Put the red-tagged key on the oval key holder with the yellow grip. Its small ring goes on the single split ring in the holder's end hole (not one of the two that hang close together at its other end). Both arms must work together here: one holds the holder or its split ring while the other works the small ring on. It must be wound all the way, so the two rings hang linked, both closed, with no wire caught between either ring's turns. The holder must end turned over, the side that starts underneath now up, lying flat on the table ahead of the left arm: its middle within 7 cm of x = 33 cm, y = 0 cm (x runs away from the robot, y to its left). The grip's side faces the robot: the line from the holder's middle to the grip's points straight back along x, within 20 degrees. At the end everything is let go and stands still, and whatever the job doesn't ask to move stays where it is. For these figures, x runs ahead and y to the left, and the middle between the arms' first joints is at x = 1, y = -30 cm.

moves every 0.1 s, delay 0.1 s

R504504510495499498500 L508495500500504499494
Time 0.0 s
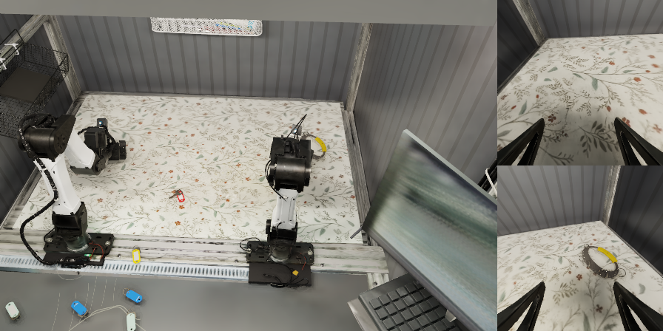C547 R539738493525533591596506472095 L370752511489549586599509508095

R508507519490498496500 L517490501501509498494
R514509530485497494491 L526482501502514497490
R518508535483496493491 L534475501503518496493
R520513534479494493489 L539471499503521497489
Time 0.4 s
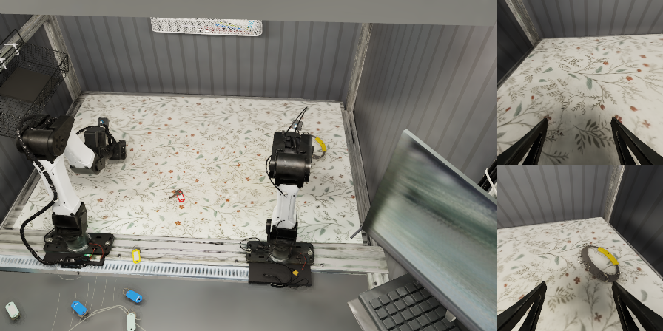C547 R542740499525540588596501472089 L373750511495550587600506502085

R521519530476492493493 L542471497503523497492
R521522526474491494489 L543471494503525497487
R521522522473490495492 L544470491503526497491
R514519512479492496500 L534477492502520498495
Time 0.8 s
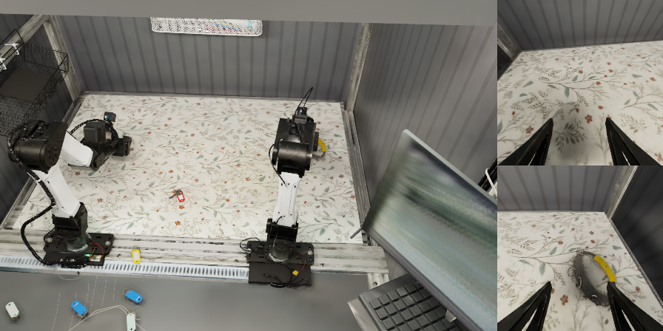C547 R548742509524553581597491477077 L383743510512547587599503485072

R514518507479491498493 L535476490503520498491
R515518505478490499493 L536475487503521498491
R515514507481492499500 L531476488503519498495
R516511506481491500492 L532471486505520497491
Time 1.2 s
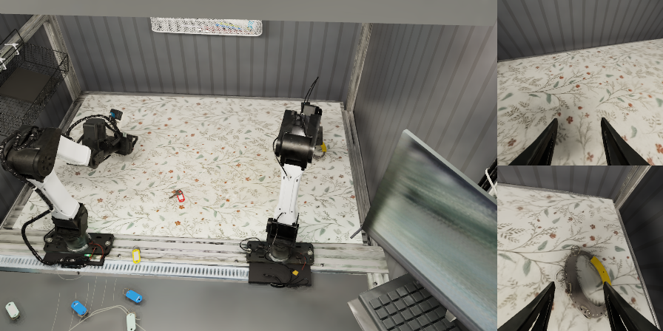C547 R554746514520568571598484487068 L392737507530546584594500467059

R514513501479490501492 L533470483505522497491
R512512500481491502500 L530474483504520498495
R513511496481490503493 L531472480505521497491
R512512492480489504493 L532470477505522497491
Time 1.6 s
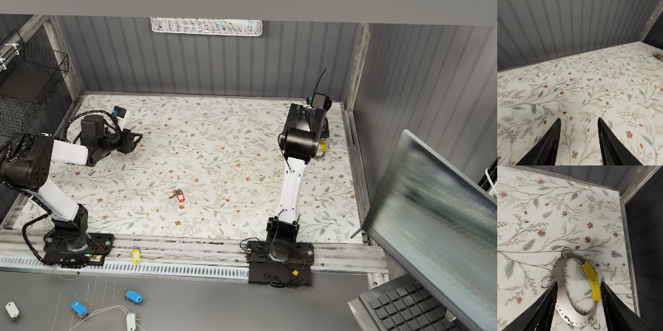C547 R561747518516579559598482497059 L401730502547541578586497449048

R510510492483490504500 L528475479505519498495
R510509489483490505493 L528472476505520497492
R508509486482490507493 L527472474505520497492
R506508488484491507500 L523476478505518498495
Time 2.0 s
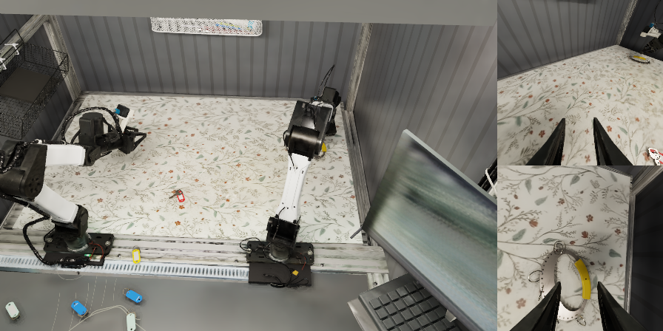C547 R566748518510587549599485507049 L408724496561538570577496436036

R505507486485491507494 L521476478505517498493
R501507483486492507495 L518479480505516498493
R500506484487492507500 L517480479504515498500
R500505486489494507500 L515480483505513498500
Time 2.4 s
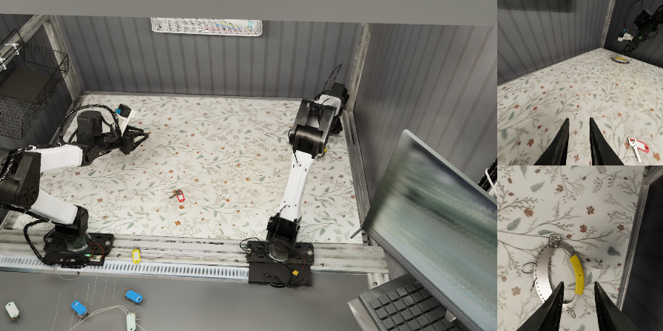C547 R569748517504592540598489515043 L413719490570535562567496426028

R500505486491494507495 L513482485505511498494
R499504487492495506495 L511484487504510499494
R498504488492496506500 L510485488504509499500
R498503490493496506500 L509485488504509499500
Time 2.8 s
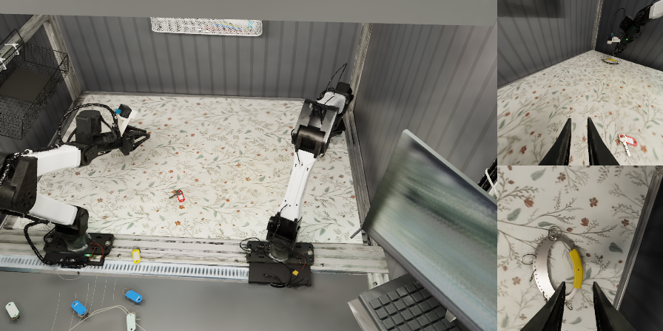C547 R570748515500594534598493519039 L416716486576533557561496421022

R499503491494496506500 L509485489504508499500
R499503490494497506500 L508485489505508499500
R499503490494497505500 L508485490505508499500
R498503491495497505500 L507487493504506499500
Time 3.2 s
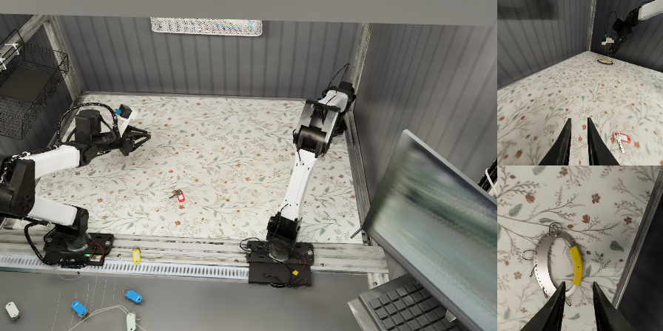C547 R571748515497595531598496521039 L417714484578532553557496418022

R497503492495498504500 L506489495504505499500
R497504493496498504500 L505489496504504499500
R498504494496499504500 L504490497504504499500
R498504494497499504500 L504490497504504499500
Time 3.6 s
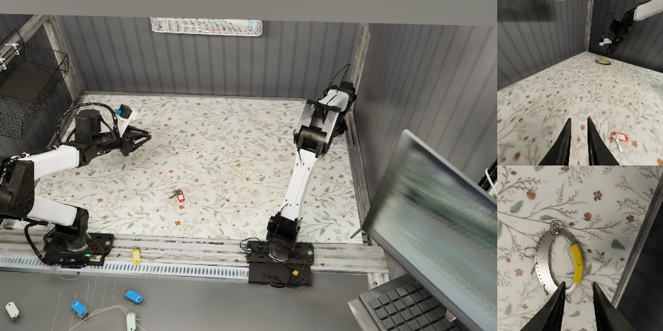C547 R571748514496595530597497522039 L418714483579531552556497417022

R498503495497499503500 L504490497504504499500
R498502496 L503490498504503499500
R498500498 L502492499503502500500
L501495499
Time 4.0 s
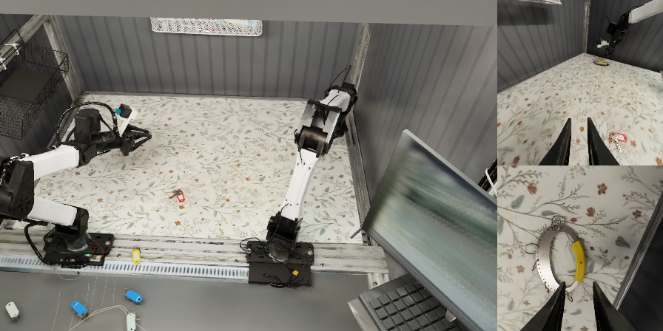C547 R571749512493596527597500523039 L419712482581530551554498416022

hold
hold
L500503500
L500503500
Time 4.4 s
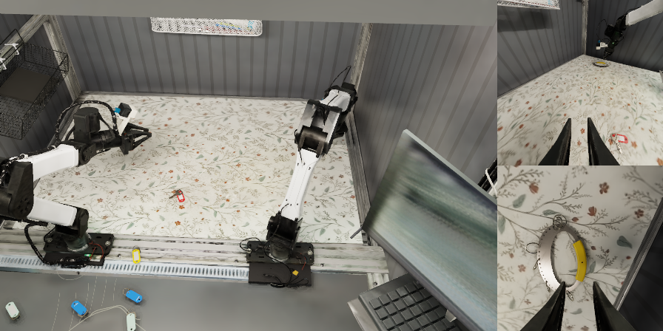C547 R570749512492596526597501524039 L419711482581528551553500415022

L499502500
L499502501
hold
hold
hold
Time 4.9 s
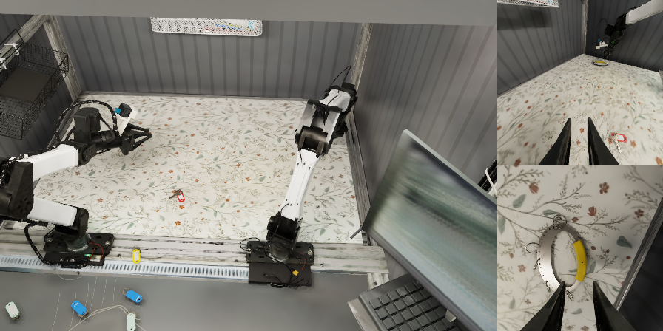C547 R570749512492596526597501524039 L419711482582529550553499415022

R501509505501500500495
R501516509501500500495
R501520511
R500521510
R499517510
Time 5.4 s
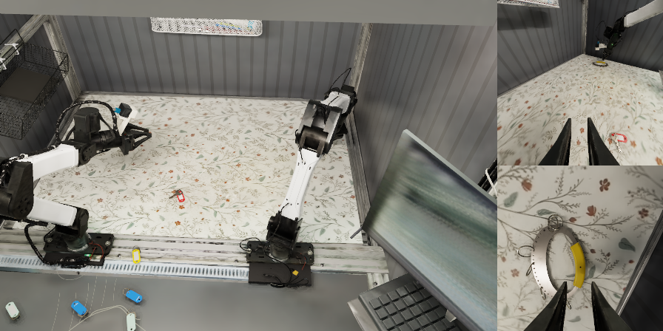C547 R571753513492596526597501524034 L419711482582529550553499415022

R499512510
R500510509
R499511508
R498511507
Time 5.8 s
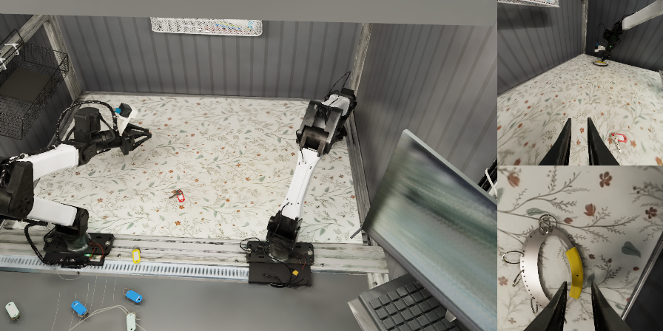C547 R572756515492596526597501524034 L419711482581529550553499415022

R498510507
R497510507
R497509506
R496507505
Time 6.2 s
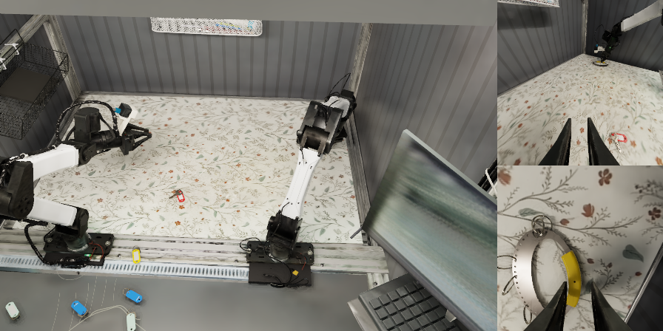C547 R572759516493596527597501524034 L419711482581529550553499415022

R496504504
R496503504
R496503503
R496503503
R496503503
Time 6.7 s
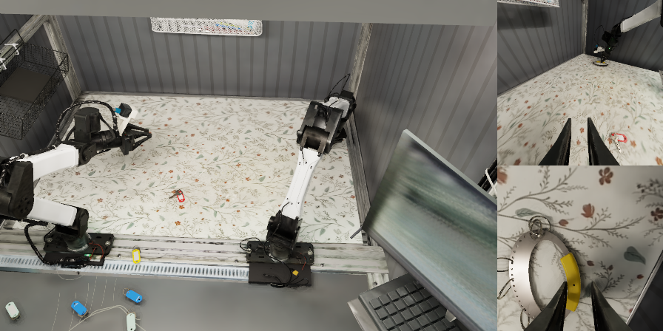C547 R572759516493596527597501524034 L419711482581529550553499415022

R497503501
R499503499
R500502499
R500501498
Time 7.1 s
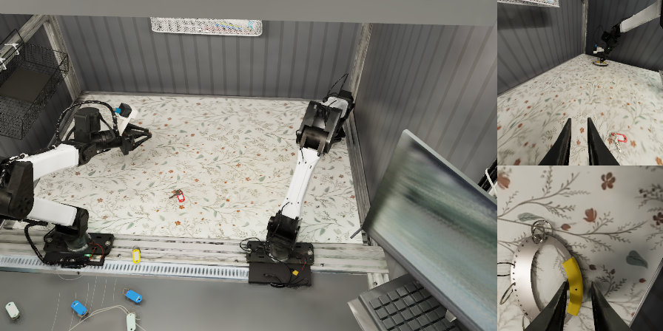C547 R571760517493596528597500524034 L419711482581529550553499415022

R500502498
R500501498
R500501498
R500501498
R500501498
R500501498
R500501498
hold
R499501499499500500466
R499501499499500500466
R499501498499500500483
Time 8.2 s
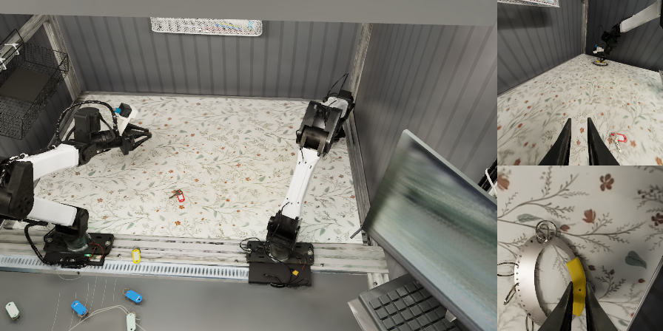C547 R571760518493596528597500523018 L419711482581529550553499415022

R500502498499500500483
R499501498499500500483
R499501498
R500501498
R500501498
R500501498
R500501498
R499501498
R499501498
R500501498
R500501498
R500501498
R500501498
hold
R497490496 L503499501504501502500
R495478494 L505499503508502504500
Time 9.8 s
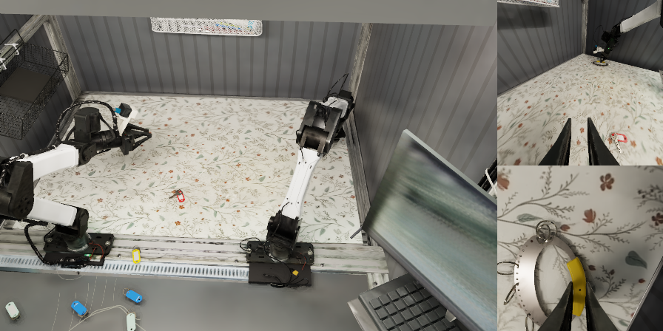C547 R571760518493596528597500523018 L419711482581529550553499415022

R492468492 L507497506512504506500
R491457492 L509495508516505508500
R481455502503503501490 L511492509519505509500
R473455514507506503490 L512492509522505510500
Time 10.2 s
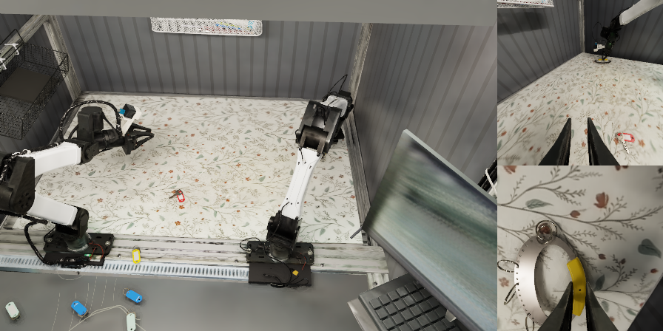C547 R569759513491597522597504523018 L420712483581530550550507414022

R465457523509510505490 L512492509523506510500
R460460526510512507490 L512492510524505511500
R470464523510510506490 L509492508519504508500
R469463522510511507490 L509492507519504508500
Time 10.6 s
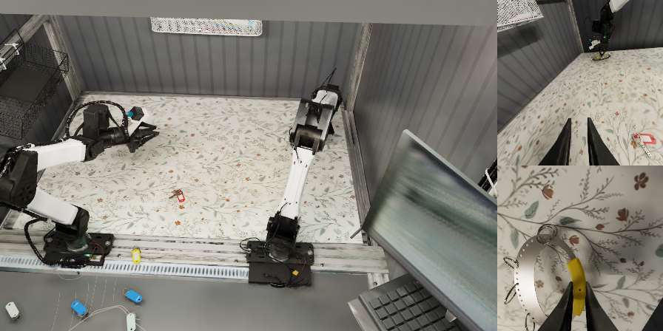C547 R558754515488597520598509516018 L425711486581530550542529414022

R467462522510512508490 L509493508519504508500
R468462521510511508490 L509494507517504507500
R462460522510511509490 L510493507518504507500
R458459521510512510490 L510492507519504508500
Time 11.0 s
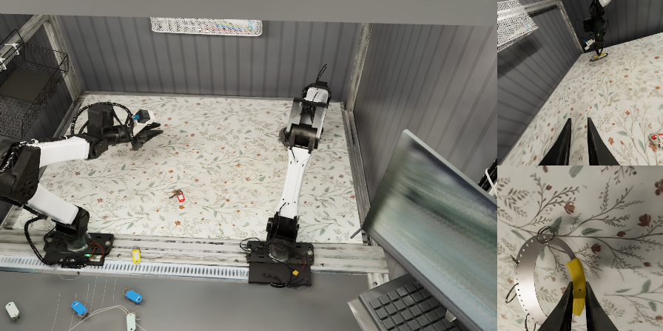C547 R548752517484597521599515506018 L428710488581529551535545418022

R459460520510512510490 L511492507519504508500
R457459519509512511490 L511493507519504508500
R456459520509512512490 L511494507519504508500
R457459519509513512490 L511494507518504507500
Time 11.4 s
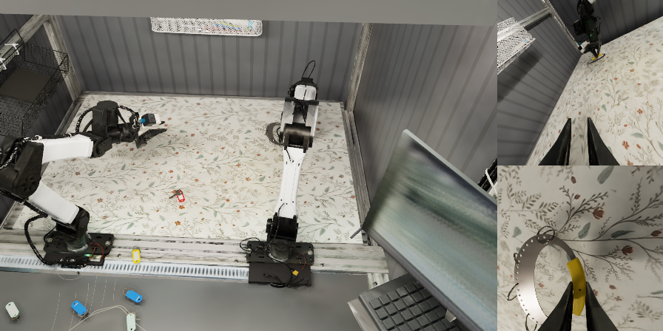C547 R535749519479596521597522495018 L431710489581528551527560425022

R455457517509513513490 L511494507518504507500
R453456515509513513490 L511493507518504507500
R453456516509513513490 L512493506519504507500
R452456515508513514490 L512493506518504507500
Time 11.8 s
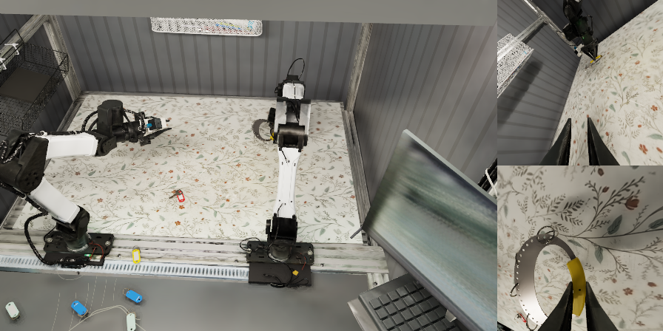C547 R521746519474594521594530483018 L435709491582527551518572434022

R452457514507512514490 L512494505518503507500
R452457512507512515490 L511494506517503507500
R452456509506512515490 L511494505517503506500
R451455507506512515490 L510494506517503506500
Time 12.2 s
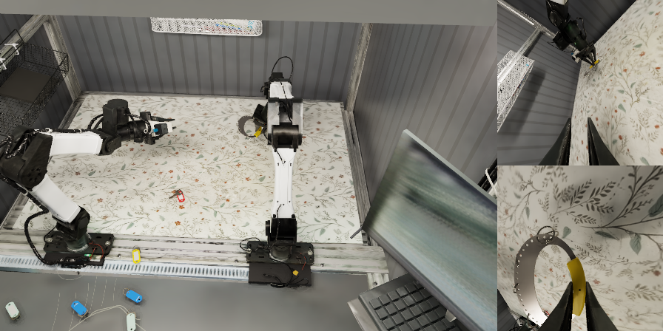C547 R507743518467592520588537471018 L439709492582525551509583445022

R453455507506512515490 L510495505516503506500
R453456506505512515490 L510495504516503506500
R453456505504511516490 L511494504515502505500
R456457505505510515490 L510494503514502505500
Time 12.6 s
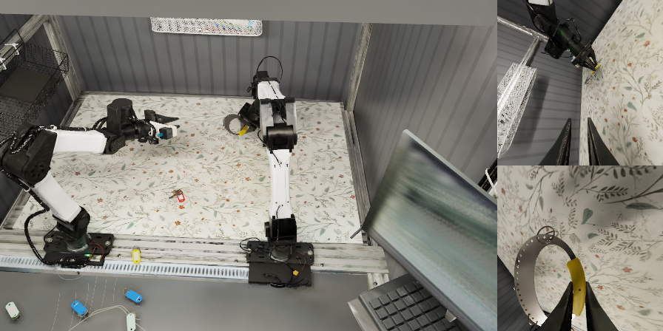C547 R495740516462591518581542460018 L441709493582524552502589455022

R455456502504510515490 L510495504513502504500
R454455500503510515490 L509495504513502504500
R459456502504509514490 L507496504512502503500
R462457501504508514490 L505495502508501502500
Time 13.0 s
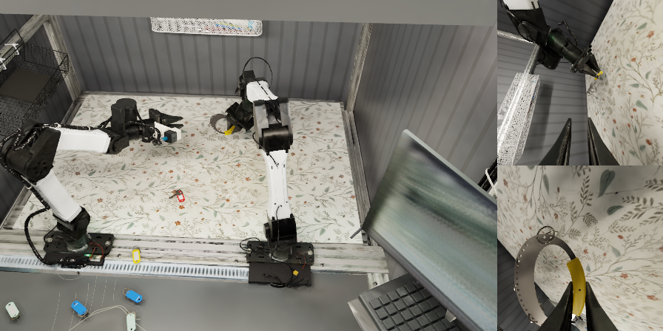C547 R483737512456589515573545449018 L444709494582523552495594466022

R466458501505508513490 L503494502506500500500
R469459502505507513490 L502494501504500499500
R473460504507505512490 L501496500
R476460506507504511490 L501497500
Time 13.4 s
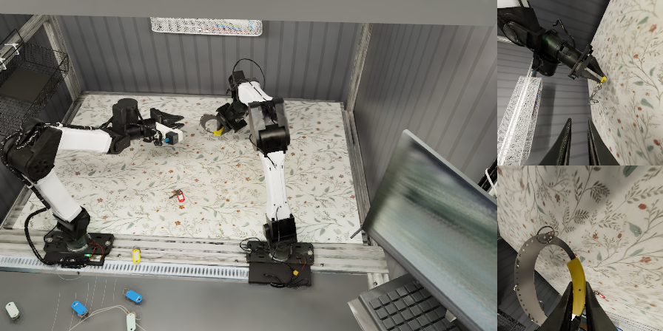C547 R473735508452587513565545439018 L445708494582522553493596472022

R479462507508503510490 L501497500
R480462507508502510490 L501498500
R481462507509502510490
R481461507510501510490
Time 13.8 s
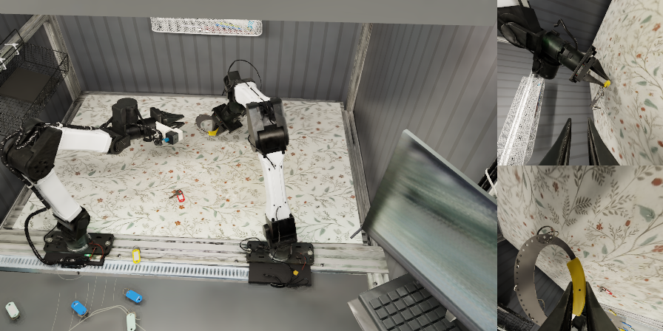C547 R469734506450586511561544435018 L445707495582520553494596473022

R482461507510501509490
R481461508510501509490 L500502499
R483463509510501509490 L500502499
R486463510511500508490 L500502499
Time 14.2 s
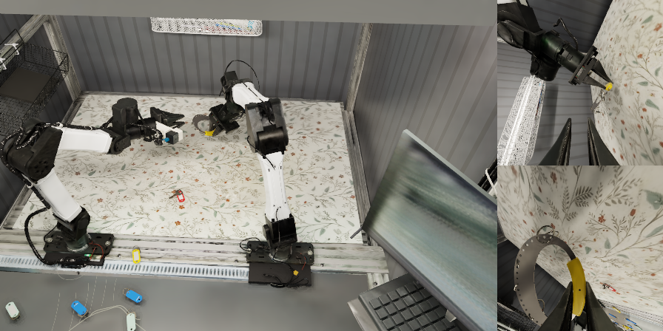C547 R466733504449585511559544432018 L446707495582520553494596474022

R488463511512499508490 L499502500
R489463512512499508490 L499502500
R489464512512499508490 L499502500
R490464512512499508490 L499502500
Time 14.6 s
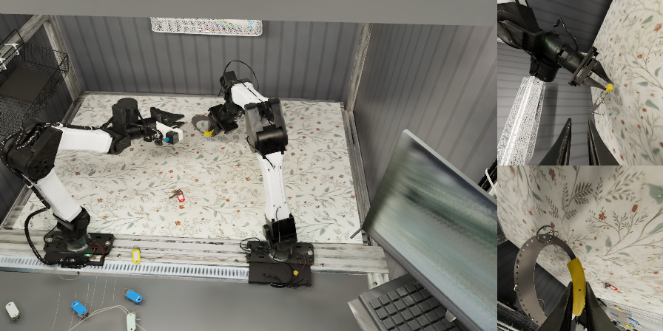C547 R466732504448585511558544431018 L446707495582520553494596474022

R491467511511499507490 L499502500
R493476509509499505490 L500502499
R495487507505499503490 L500502499
R497495505 L500502499
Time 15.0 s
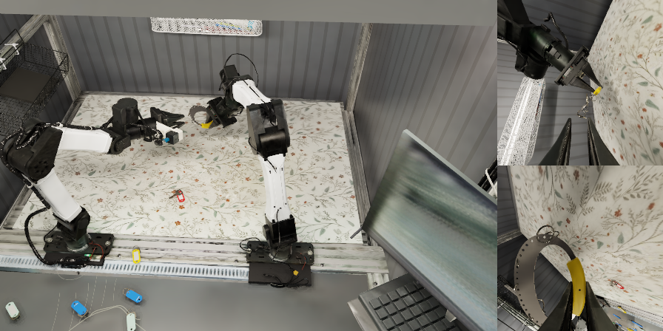C547 R464724506443580518555553436018 L446707495582520553494596474022

R499499504 L499502500
R500502502 L499502500
R500504501 L500502499
R501505500 L500502499
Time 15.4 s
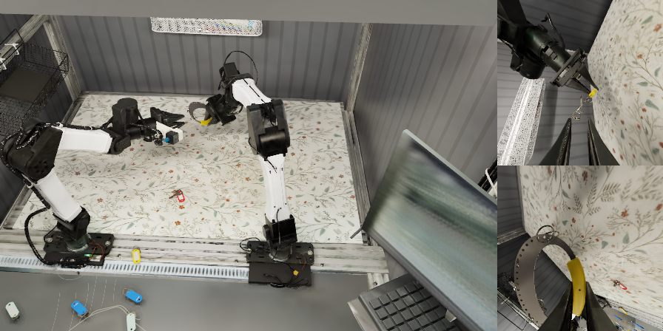C547 R463722507442579519555555437018 L446707495582520553494596474022

R501505500
R501505500
R501505500
R501505500
R501505500
R501505500
R501504500
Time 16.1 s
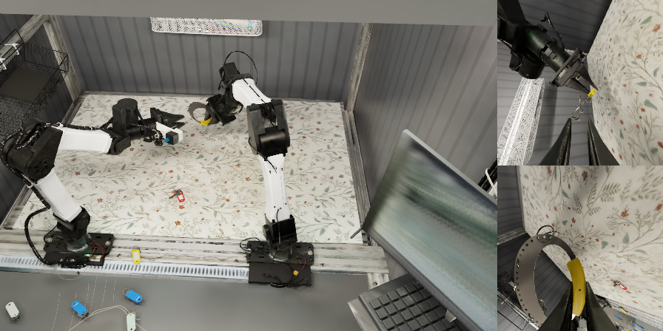C547 R463723507442579519555555437018 L446707494582520553494596473022

R501503500
hold
hold
hold
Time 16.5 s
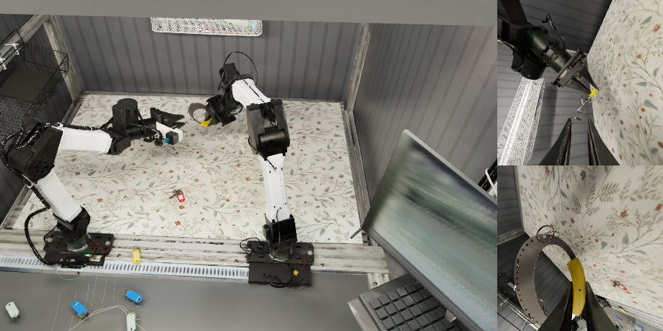C547 R463723507442579519555555437018 L446707494582520553494596473022

hold
L506501501
L510502502
L510501504
L510495506502499499492
L509488508503498498492
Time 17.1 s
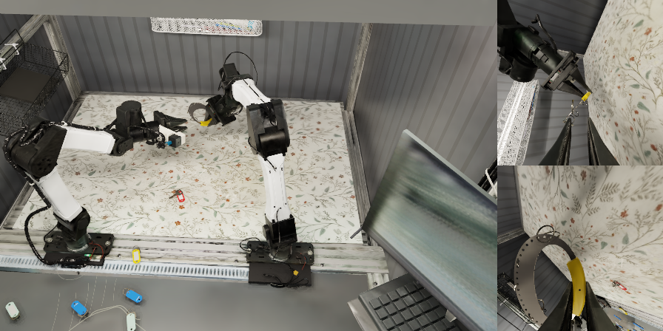C547 R463723507442579519555555437018 L448712494583524551491595470020

L510485509504498498500
L510484510504498498500
L510486510504498498500
L508487510504498498500
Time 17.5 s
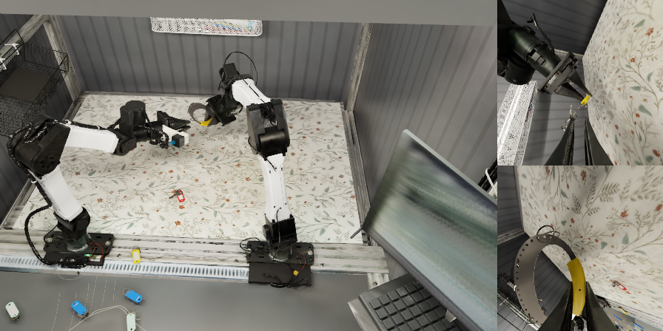C547 R463723507442579519555555437018 L450712495583524551491595470014

L505487508504499498500
L503485507504499497500
L503484507504499497500
L503484506504499497500
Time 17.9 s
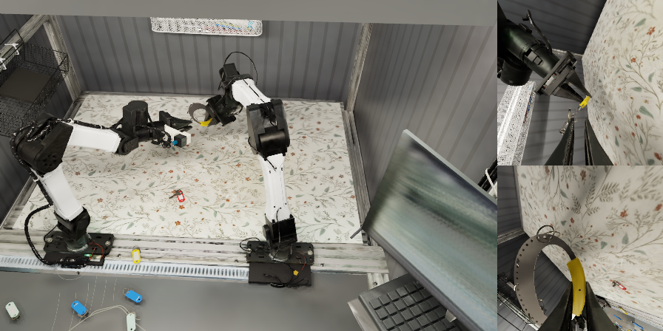C547 R463723507442579518555555437018 L451713495582524551491595470014

L503484506504499497500
L501487505504499498500
L500491504503499499500
L500496502
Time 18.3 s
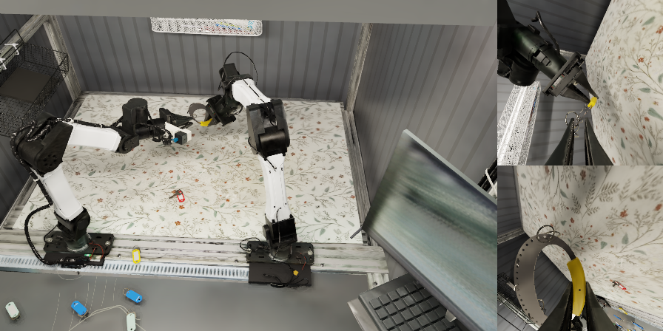C547 R463724507442580518555555437018 L452709497583521552493596472014

hold
hold
hold
hold
